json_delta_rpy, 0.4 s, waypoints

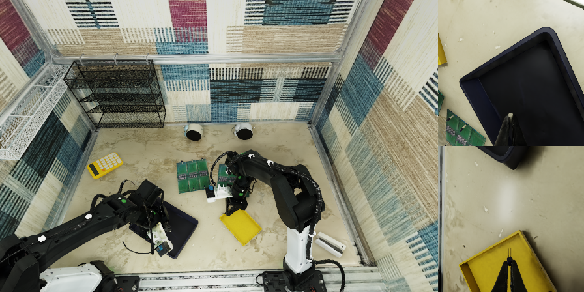R 231 -102 54, -38 34 -86, 92 9 -37, 3. L 171 117 72, 4 -41 -91, -44 81 -39, 3. Camera -127 -61 884, 63 -1 -77, -3 -100 -1

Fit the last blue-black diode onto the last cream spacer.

{"right": {"position": {"x": -11.4, "y": 18.6, "z": 28.6}, "rotation": {"roll": 8.2, "pitch": 18.0, "yaw": -14.6}, "grip": 0.00}, "left": {"position": {"x": 32.6, "y": -33.4, "z": 22.4}, "rotation": {"roll": -19.1, "pitch": -2.7, "yaw": -0.5}, "grip": 0.00}}
